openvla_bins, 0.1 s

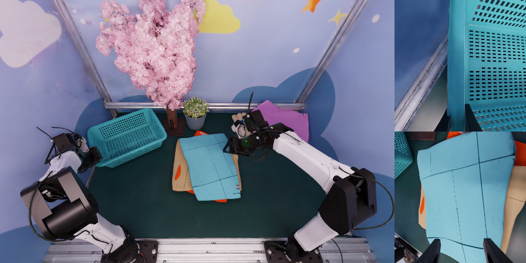R 145 86 744, -49 35 80, 87 19 45, 54. L -474 125 792, -14 12 98, 84 -51 18, 15. Camera 793, 1 -63 -77

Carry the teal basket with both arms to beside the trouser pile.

111 133 124 133 131 124 153 129 140 118 128 131 132 0
